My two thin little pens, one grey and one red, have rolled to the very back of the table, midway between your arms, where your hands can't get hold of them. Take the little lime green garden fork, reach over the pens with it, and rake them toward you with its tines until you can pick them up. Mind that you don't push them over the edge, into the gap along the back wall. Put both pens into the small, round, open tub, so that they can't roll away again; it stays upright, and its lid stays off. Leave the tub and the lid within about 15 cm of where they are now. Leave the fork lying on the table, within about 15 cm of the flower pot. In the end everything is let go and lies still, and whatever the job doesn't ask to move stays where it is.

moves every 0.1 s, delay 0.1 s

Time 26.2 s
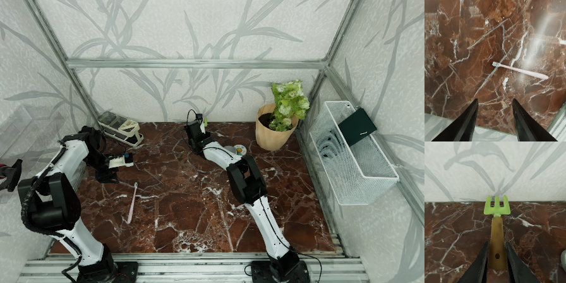C550 R488699431496554584600502504026 L402697363519598505530499404056

R497516519496497500490
R497521513494497500490
R497524509494497499490
R496525504493497499490
R496526500493497500490
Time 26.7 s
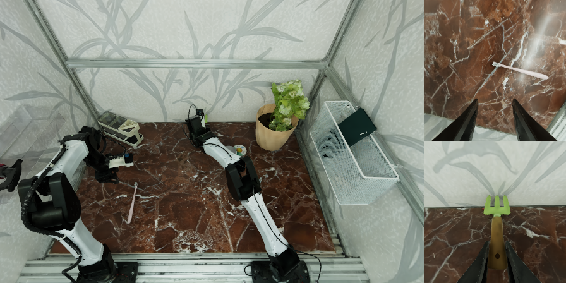C550 R489702438496556583600502503026 L402697363519598505530499404056

R496522494492497500490
R497519489491497501490
R497511482489497501490
R497506475487498502490
R498500466484498502490
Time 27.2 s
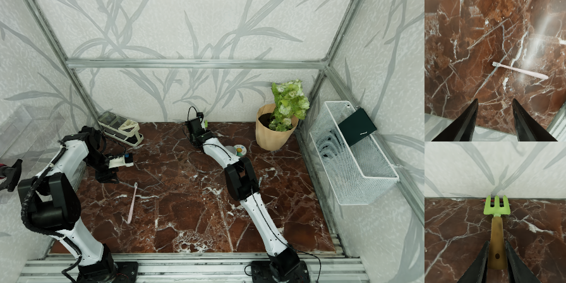C550 R489708435496563578600500505026 L402697363519598505530499404056

R498492459483498502490
R501491451479497502490
R499492447478497502490
R497493443478496502490
R496495440477496501490
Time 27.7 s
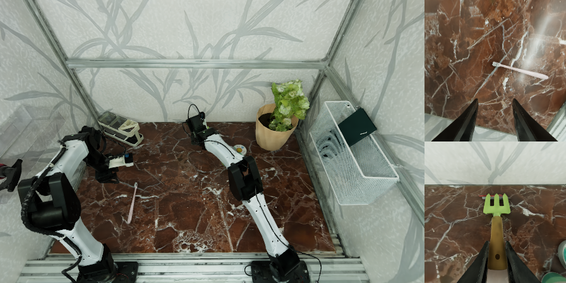C550 R492705425496574567600502504026 L402697363519598505530499404056

R496497437476496501490
R497498436476496501490
R499500433475497501490
R501500431475497501490
R502502429475497500490
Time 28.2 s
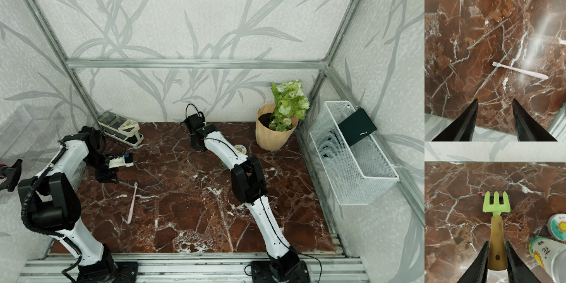C550 R492700408494587549600503506025 L402697363519598505530499404056

R503503428474497500490
R503503427475497500490
R503503426475497500490
R504504425475497500490
R504504425476498500490
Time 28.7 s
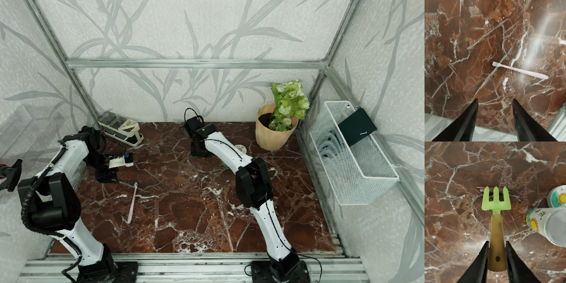C550 R493698392493594534600504507026 L402697363519598505530499404056

R506505425476498499490
R506505425476498499490
R507505424477498499490
R508506424477498499490
R509506423477499499490
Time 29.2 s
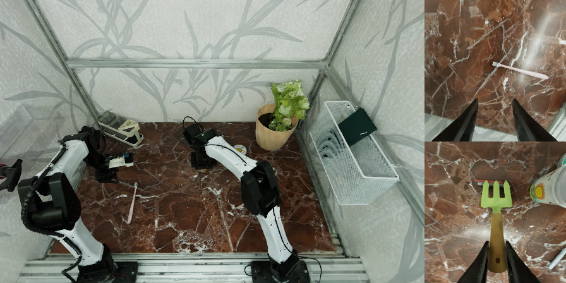C550 R495697371493598518599505509026 L402697363519598505530499404056

R509505424477499499490
R510505426478499499490
R510505427479499499490
R510506431480499498490
R510505436481500498490
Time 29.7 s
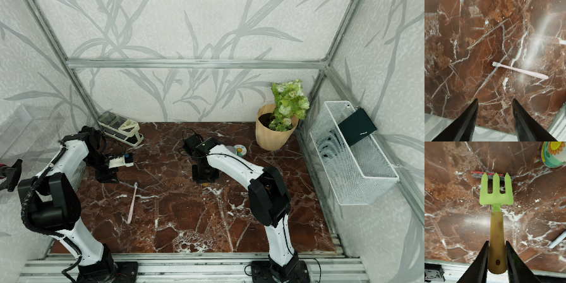C550 R496697355493599507599506511026 L402697363519598505530499404056

R509505445483500498490
R509504451484500498490
R509502459487500498490
R508500465490500497490
R508496470493499497490
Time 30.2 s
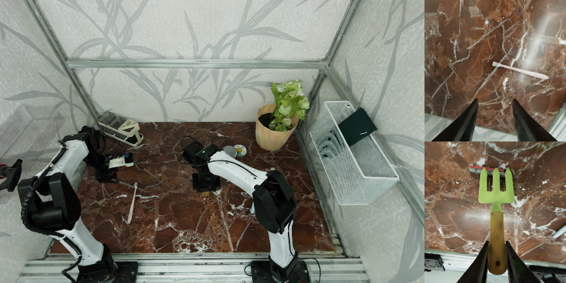C550 R497698346493600502599507511026 L402697363519598505530499404056

R507492474497499496490
R514488479501501496490
R520485484505503496490
R534485491509508497490
R543486497511512497490
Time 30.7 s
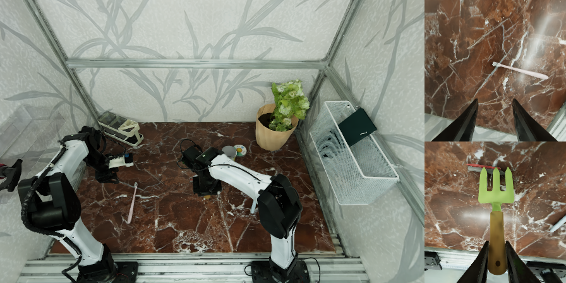C550 R501695342495600506599504511026 L402697363519598505530499404056

R535491498508511498490
R534495503508512498490
R531501504507511499490
R532503501506511499490
R529500501506510500490
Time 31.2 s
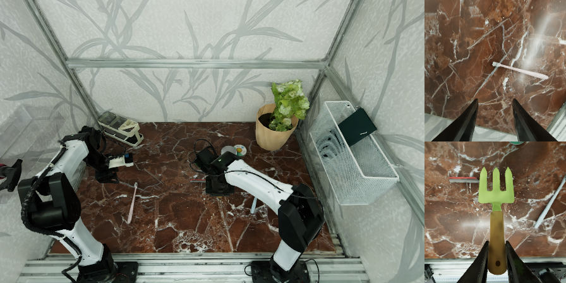C550 R514693343499599517600501498026 L402697363519598505530499404056

R519498500504507500490
R516499500503506500490
R515502499503505500490
R516503497502506500490
R515501496502505500490
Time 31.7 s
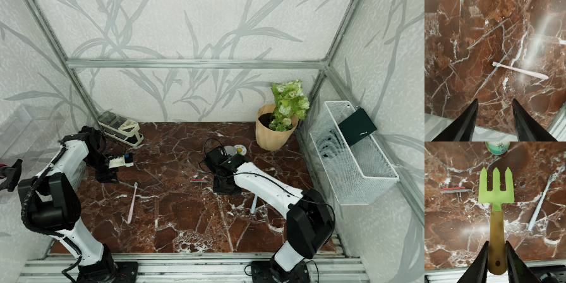C550 R519694345500598522600501492026 L402697363519598505530499404056

R513500498502505500490
R513501497502505500490
R514502497502505500490
R512501496501504500490
R509500495
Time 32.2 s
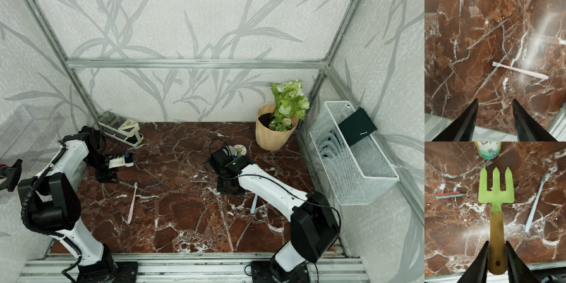C550 R522694346501597525599502488026 L402697363519598505530499404056

R506500495
R505501494
R506501493
R506501493
R505500494
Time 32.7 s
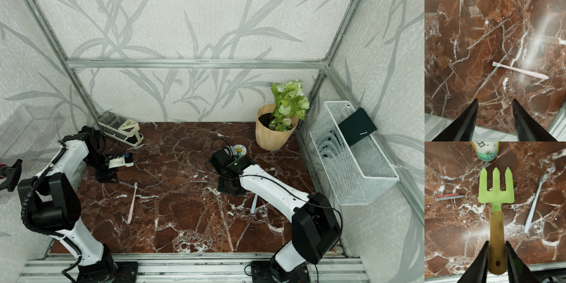C550 R523694346501597526599502487026 L402697363519598505530499404056

R503500496
R503501497
R502501497
R502501498
hold
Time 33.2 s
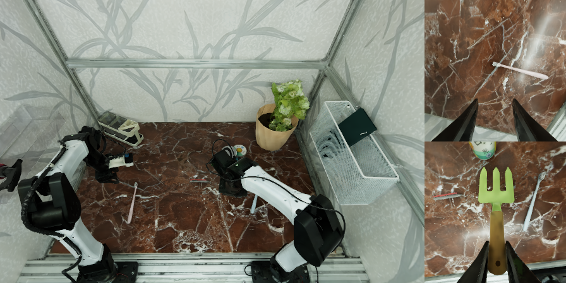C550 R524694345501597525599502486026 L402697363519598505530499404056

hold
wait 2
R511501504502503499490
R522502508503506498490
R534502513506509497490
R537502519508510496490
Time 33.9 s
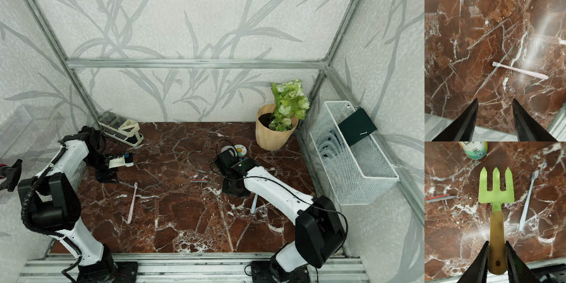C550 R529695345504597525598501480026 L402697363519598505530499404056

R530501518508508497490
R529502522508507497490
R530504525508507497490
R530504525508507497490
R530505528508507496490
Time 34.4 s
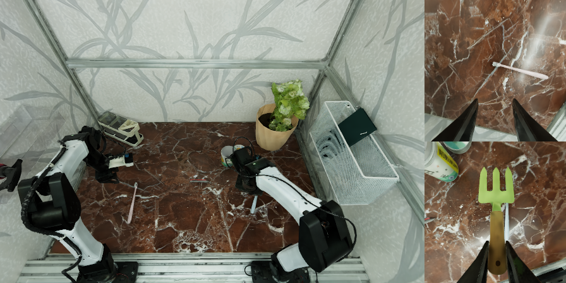C550 R544697351513595530594498465026 L402697363519598505530499404056

R530506530509507496490
R528507530508506496490
R529511532507506496490
R529514534506506496490
R527514533506506496490
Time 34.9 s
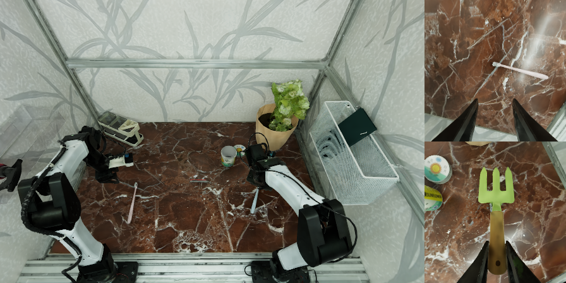C550 R558700360522591535587498452026 L402697363519598505530499404056

R527515535507506496490
R527514537507505496490
R526513537507505496490
R526513539507505496490
R525510543508505496490
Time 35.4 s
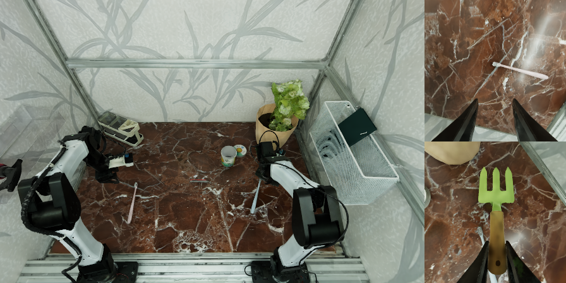C550 R569706368529589535582496443026 L402697363519598505530499404056

R524507545509505496490
R523507545510505496490
R521508542509505496490
R517508537508504496490
R513508533507502496490
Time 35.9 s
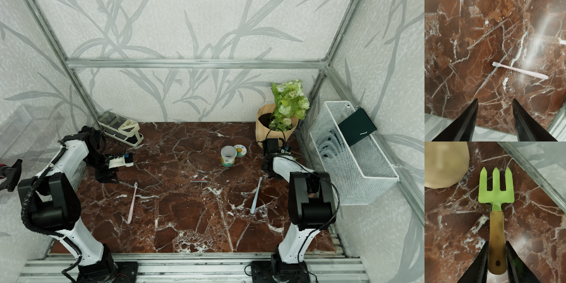C550 R578711379535586537576496435026 L402697363519598505530499404056

R509508529507501497490
R506507526506501497490
R503508523506500498490
R501507521505500498490
R500507519505500498490
